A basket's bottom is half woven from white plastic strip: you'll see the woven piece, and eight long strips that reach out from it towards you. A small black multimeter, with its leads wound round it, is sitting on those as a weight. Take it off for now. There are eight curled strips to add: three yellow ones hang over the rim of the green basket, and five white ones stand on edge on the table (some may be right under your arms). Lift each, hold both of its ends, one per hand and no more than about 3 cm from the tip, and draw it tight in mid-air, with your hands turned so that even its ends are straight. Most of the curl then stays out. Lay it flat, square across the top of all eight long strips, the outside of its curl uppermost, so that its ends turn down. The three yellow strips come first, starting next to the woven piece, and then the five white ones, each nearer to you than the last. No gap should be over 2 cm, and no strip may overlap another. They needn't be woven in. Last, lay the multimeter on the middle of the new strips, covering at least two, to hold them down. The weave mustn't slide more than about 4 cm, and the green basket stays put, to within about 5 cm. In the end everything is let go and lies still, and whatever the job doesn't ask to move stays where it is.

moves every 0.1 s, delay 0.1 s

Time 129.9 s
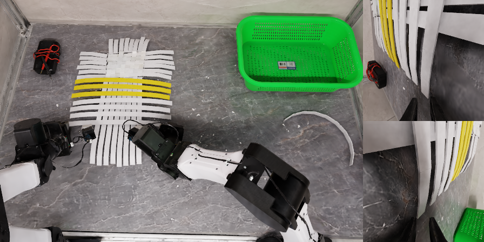C566 R497711337500566575518426565017 L415713340508566574520572434017

R537458481497508505500 L517459483500499496500
R560458476492519508511 L543445479499493489511
R580465472487529510511 L558444475495485481511
R599480471483534511506 L566452474490478477506
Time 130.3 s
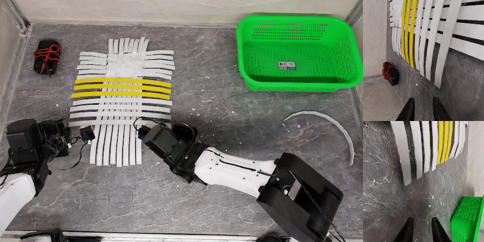C566 R506700332502567574528428564025 L424699336513562577522574437025

R607491468482535510500 L564458475487472475500
R608498466483533510500 L560471477484468477500
R604499466484531511500 L557479479484465479500
R600500467486529512500 L556480485486463480500
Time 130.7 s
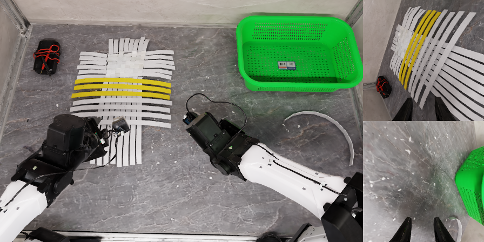C566 R542695326519578560560443556028 L457684328521568570547556432028

R597501468487527513500 L558478490489462481500
R593503468489525514500 L559476497492460478500
R589504469489523514500 L561475501494459475500
R585505473491522515500 L547483506495460474500
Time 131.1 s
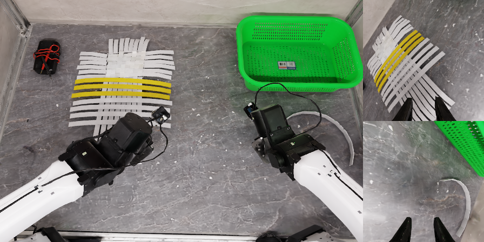C566 R576694320526585546583456534028 L482679325517574565572535441028

R582505478493521516500 L534490509495463475500
R579508478494522518500 L513495510497470481500
R577510480496523520500 L502495510499477487500
R571510485499526522500 L497493509502484492500
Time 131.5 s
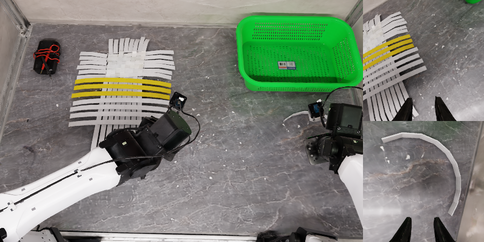C566 R607697313527591531595470505028 L492680325515576563591515461028

R566509490503529523500 L497490508504490496500
R547510494506529522500 L497489508504493498500
R531512496507529522500 L497489508505494499500
R511514499506521517500 L497489508505495500500
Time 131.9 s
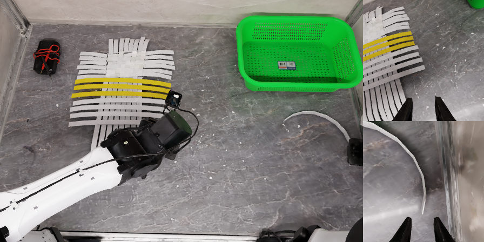C566 R628702310520595525596486477028 L492680325514576563593511465028

R502515500506515512500 L497489508505495500500
R497508502505508507500 L498490508504496500500
R495504500504505505500 L498493506503497501500
R494502498502504505500 L499497503
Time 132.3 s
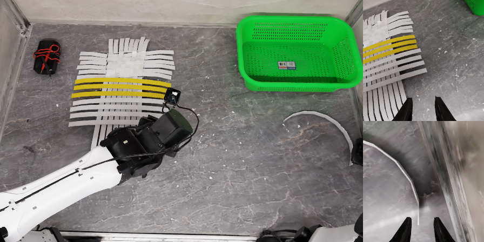C566 R631706311515595527593496464028 L492677327513574566594512469028

R494502496501503505500 L498501500
R494502495500503505500 L498502499
R494502494500502505500
R493502494499502505500
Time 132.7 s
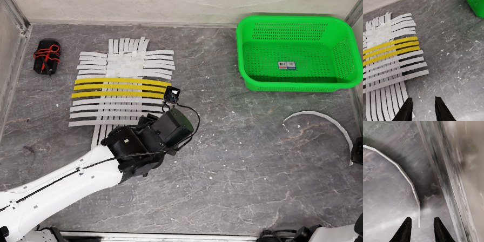C566 R630706311515595529593497462028 L491677328511574567595513470028

R494502494499501504500
R496501496
R497500497
hold
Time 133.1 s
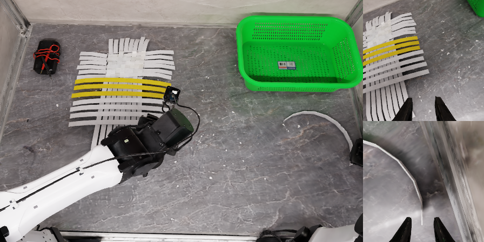C566 R629707310511595528592500461028 L491677328510574567595513470028

hold
hold
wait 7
R501509501
R500518502500498499500
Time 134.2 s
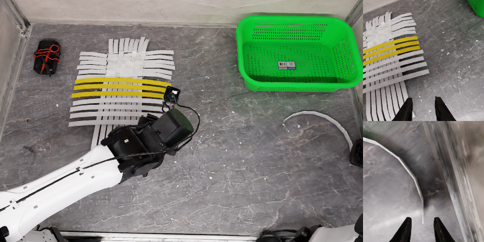C566 R629707310511596527592501461028 L491677328510574567595513470028

R500521502
R502520504500497499500
R504514505501498499492
R504509505501498499492
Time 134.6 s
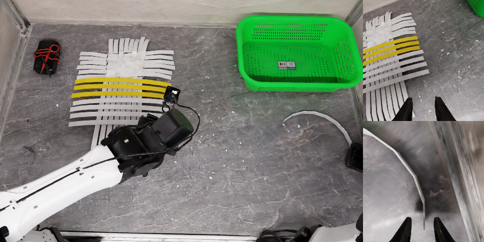C566 R628712309511596527592501462025 L491677328511574567595513470028

R503506505501498499486
R502505504500498500490
R501506503500499500495
R500506503
